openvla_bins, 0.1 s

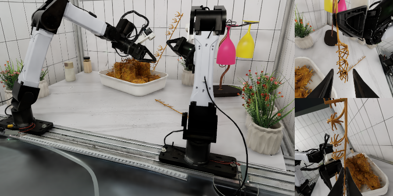R 99 -244 968, -71 -43 56, 53 19 83, 3. L 26 -170 974, 89 46 0, -4 8 -100, 41. Camera 385, -1 -93 -37

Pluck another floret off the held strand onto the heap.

128 128 128 128 128 128 0 128 128 128 128 128 128 100
